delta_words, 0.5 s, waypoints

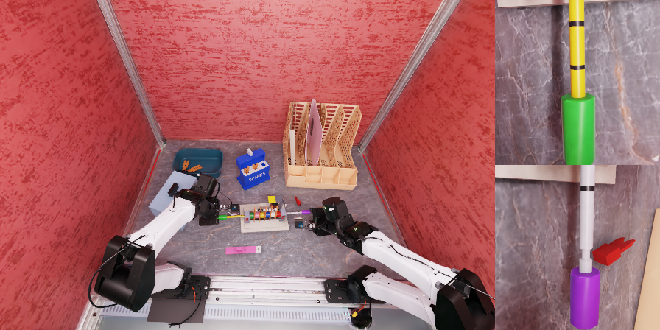R 277 784 382, -22 75 63, -6 -65 76, 38. L -109 781 378, 22 94 26, 6 25 -97, 40. Camera 872, 2 77 63, 100 -2 0

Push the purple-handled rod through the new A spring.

R right 0 open 1 L right 14 down 28 away 9 ccw 2 close 6
